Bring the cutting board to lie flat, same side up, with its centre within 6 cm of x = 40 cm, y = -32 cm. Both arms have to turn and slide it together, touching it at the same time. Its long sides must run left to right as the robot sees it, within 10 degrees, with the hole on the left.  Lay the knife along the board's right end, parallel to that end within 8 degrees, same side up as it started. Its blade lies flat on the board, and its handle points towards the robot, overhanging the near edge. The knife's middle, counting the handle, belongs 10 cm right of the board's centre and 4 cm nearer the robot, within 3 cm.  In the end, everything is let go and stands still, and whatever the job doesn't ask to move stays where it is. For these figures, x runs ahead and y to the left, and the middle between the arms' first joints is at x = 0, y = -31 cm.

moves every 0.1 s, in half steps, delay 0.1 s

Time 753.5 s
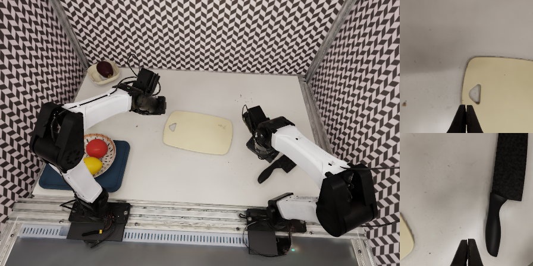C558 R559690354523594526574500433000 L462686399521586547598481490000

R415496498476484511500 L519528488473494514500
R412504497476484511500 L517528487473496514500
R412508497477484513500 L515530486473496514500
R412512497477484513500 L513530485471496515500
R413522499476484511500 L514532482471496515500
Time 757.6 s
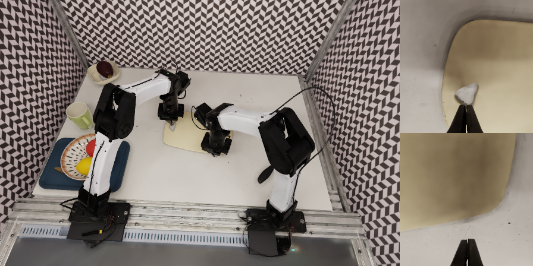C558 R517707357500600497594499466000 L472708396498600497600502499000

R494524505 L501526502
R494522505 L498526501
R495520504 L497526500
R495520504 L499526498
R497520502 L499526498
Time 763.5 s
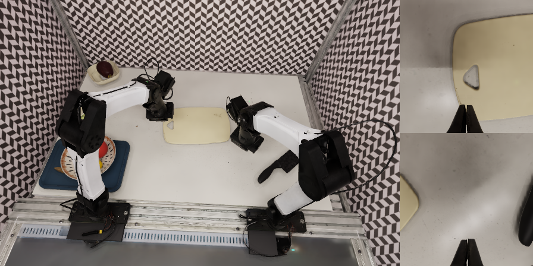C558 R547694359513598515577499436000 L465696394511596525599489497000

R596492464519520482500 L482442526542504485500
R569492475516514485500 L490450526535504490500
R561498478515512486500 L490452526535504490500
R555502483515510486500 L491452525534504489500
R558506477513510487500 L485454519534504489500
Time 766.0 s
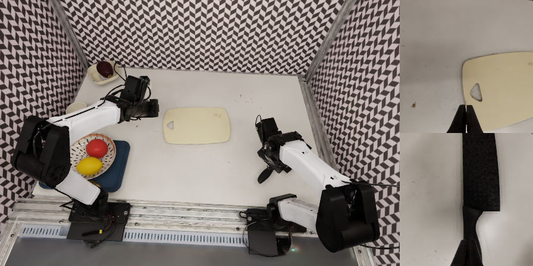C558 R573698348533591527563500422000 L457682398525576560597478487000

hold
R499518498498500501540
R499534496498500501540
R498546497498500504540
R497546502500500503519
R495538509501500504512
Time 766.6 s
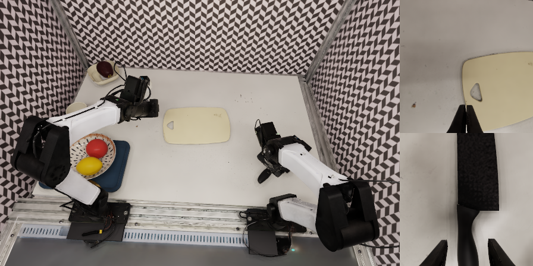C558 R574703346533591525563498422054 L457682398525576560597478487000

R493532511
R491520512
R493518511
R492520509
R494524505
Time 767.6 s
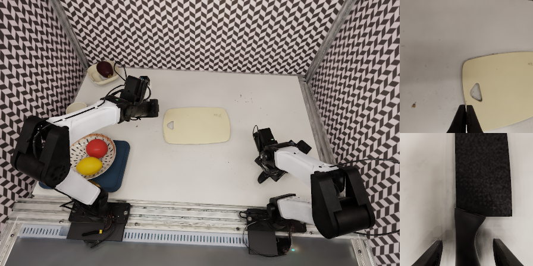C558 R574710347533591526563499422056 L457682397525576560597478487000

R494506502
R493506501
R493506501
R494506499
R494504499
R496502501
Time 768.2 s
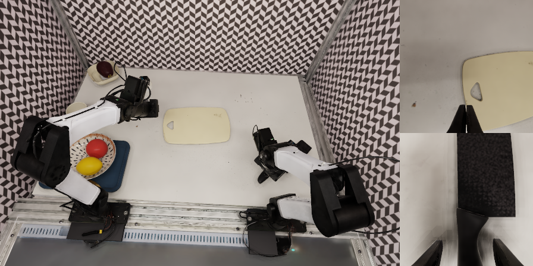C558 R573711347532591526563500422056 L457682397525576560597478487000

hold
hold
hold
hold
R501500502502500499460
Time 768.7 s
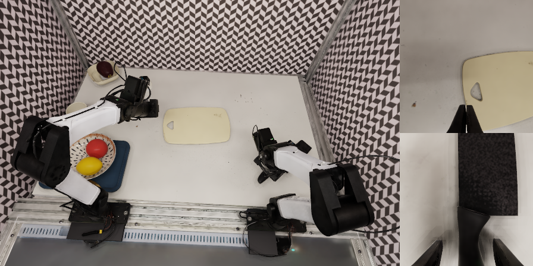C558 R573711347531592525563500422056 L457682397525576560597478487000

R501500502502500499460
R501500502500500500460
R500500500500500500474
R500500500500500500474
R500500500500500500474
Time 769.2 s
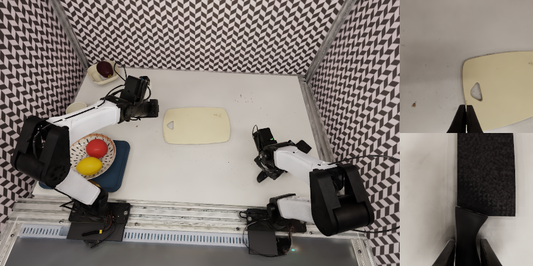C558 R573711347531592525563500422027 L457682397525576560597478487000

R495474504
R488448507
R464424523502486499490
R445410537504474499490
R433422541504464499490
R433438537502460499490
R453460524499468496490
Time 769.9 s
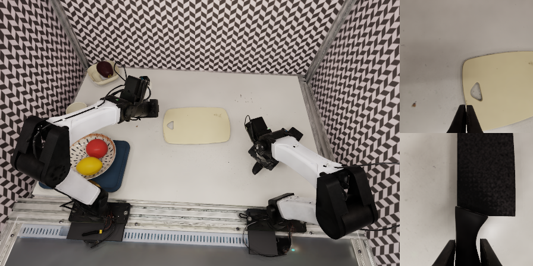C558 R564699353526592530573502432027 L457682397525576560597478487000

R448470528499466496490
R439470535500462497490
R443470537502466499490
R436470545504462499490
R430474547506460501490
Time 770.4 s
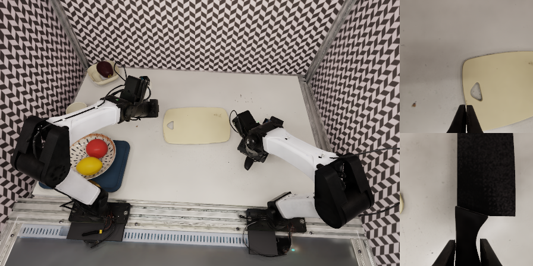C558 R553696357520592533586499449027 L457682397525576560597478487000

R435478543506464501490
R428478551508462501490
R422478556510460503490
R431480551510464503490
R423484554509462505490
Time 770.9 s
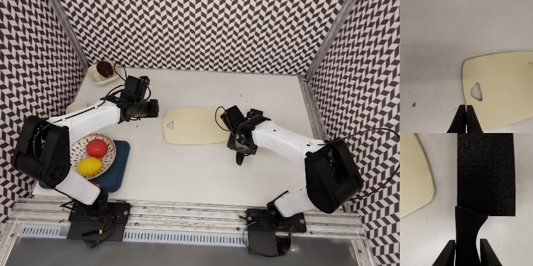C558 R542696363513593535595498470027 L457682397525576560597478487000

R419488555509458505490
R425488550509462505490
R427492549512464506490
R434492546512468506490
R437494546512470506490
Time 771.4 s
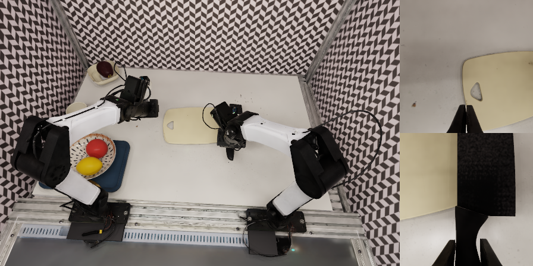C558 R531698369505593536600498491027 L457682397525576560597478487000

R440492544511474507490
R451486538511480507490
R459488535511486507490
R463490531512490506490
R465494527511494507490
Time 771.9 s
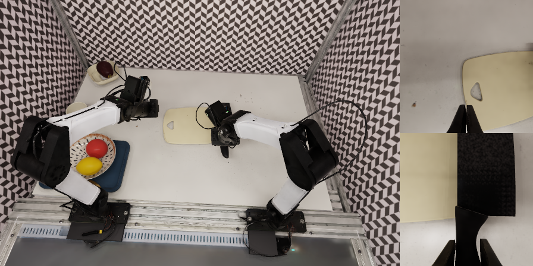C558 R525701372501593536600498503027 L457682397525576560597478487000

R467494526511496507490
R470494526511496507490
R470496526511498507490
R471494525511498507490
R474490522511498507490
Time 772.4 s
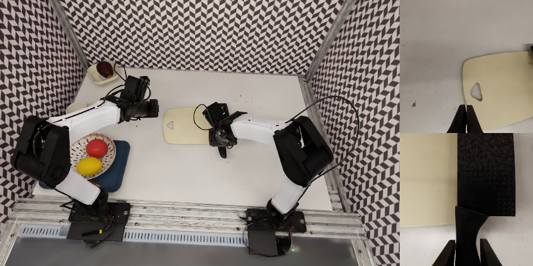C558 R523704374500593536600498504027 L457682397525576560597478487000

R477484523511498507490
R480482520509498505490
R482484519509498505490
R482484519509498505490
R483484518509498505490
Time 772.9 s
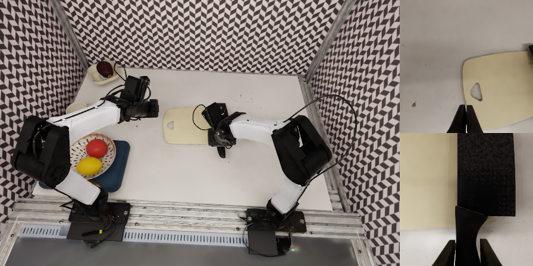C558 R522704374499593538600499505027 L457682397525576560597478487000

R485486514508498504490
R490490510
R496494505
R501496504
hold
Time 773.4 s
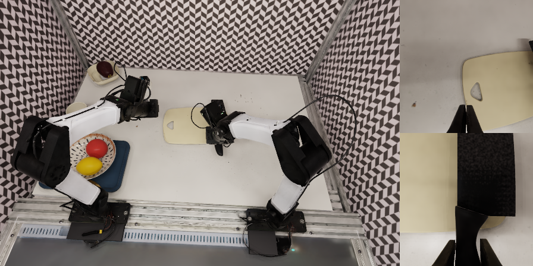C558 R520702376496591541600501506027 L457682397525576560597478487000

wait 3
R504500499
hold
R507512499
R509522498
R509528498
R511536494
R511538491
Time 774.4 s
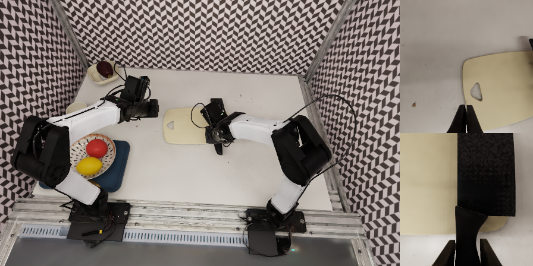C558 R519703377496590542600502506027 L457682397525576560597478487000

R511538491
R511536491
R511536491
R511534491496500498490
R511528491
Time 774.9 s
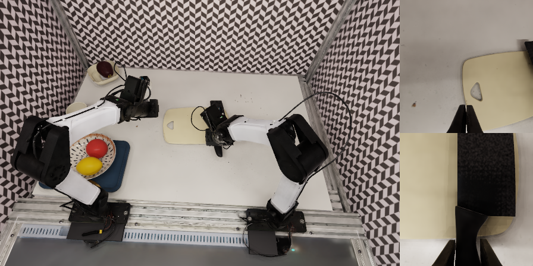C558 R519707377496590542600502507027 L457682397525576560597478487000

R511522491
R511520491
R511518491
R511520489
R510518490493500498490
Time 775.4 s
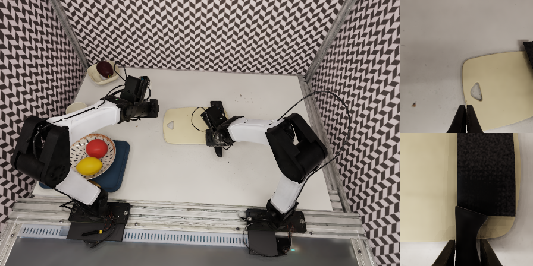C558 R520708377496590543600501507027 L457682397525576560597478487000

R505512491
R500504497
hold
R498500497
R498500497
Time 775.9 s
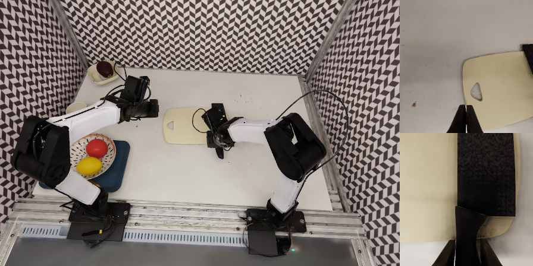C558 R521710377497591541600500507027 L457682397525576560597478487000

hold
hold
hold
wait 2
R500500500500500500522
R500500500500500500522
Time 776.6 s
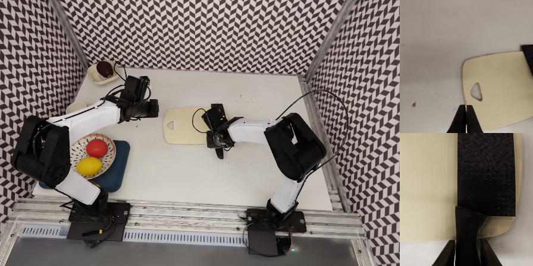C558 R521710376496591540600501507027 L457682397525576560597478487000

R500500500500500500520
hold
hold
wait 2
R500474497
R502448496
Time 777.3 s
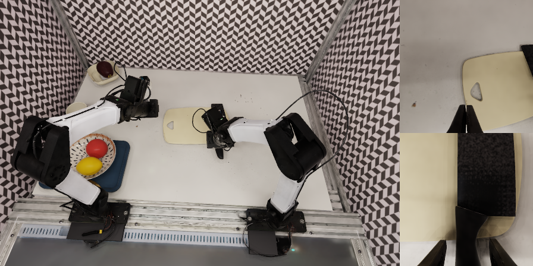C558 R521710376497592540600501507048 L457682397525576560597478487000

R509408485
R514374479
R527362459
R537370443
R536422445494500495500
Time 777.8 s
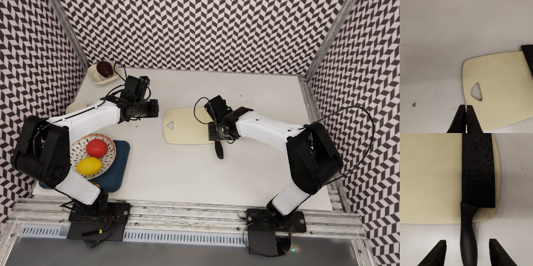C558 R522691375494590543600503507048 L457682397525576560597478487000

R527466459492500493500
R518498474491500492500
R511504484494500495500
R505500491
R502498493
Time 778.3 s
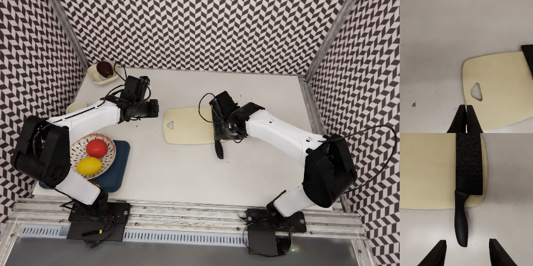C558 R526684370496591541600501507048 L457682397525576560597478487000

R501498494
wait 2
R500496500
R500496500
R500496500
R500496500
hold
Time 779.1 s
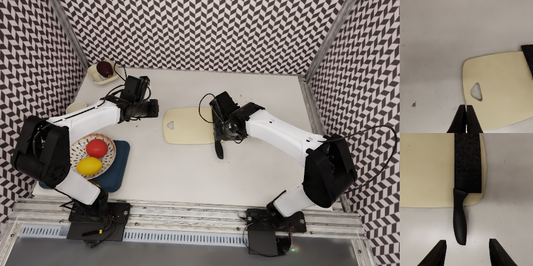C558 R526684369497592540600501507048 L457682397525576560597478487000

hold
hold
hold
hold
hold
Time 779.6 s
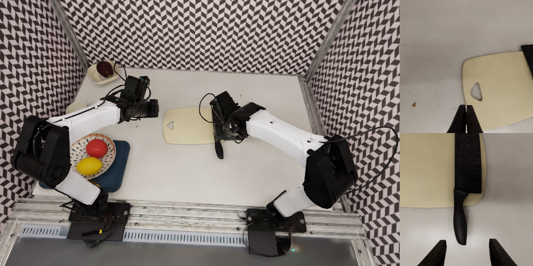C558 R526683369496591540600501507048 L457682397525576560597478487000

hold
hold
hold
hold
hold
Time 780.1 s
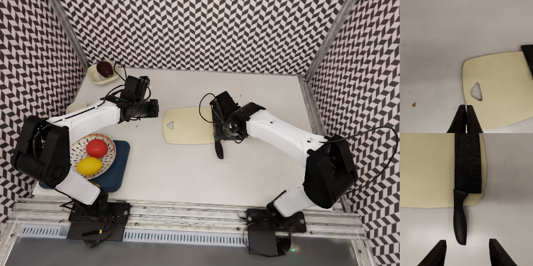C558 R526683369496591540600501507048 L457682397525576560597478487000

hold
hold
hold
hold
hold
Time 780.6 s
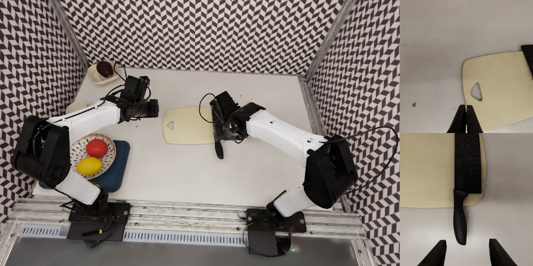C558 R526683369496591541600501507048 L457682397525576560597478487000

done
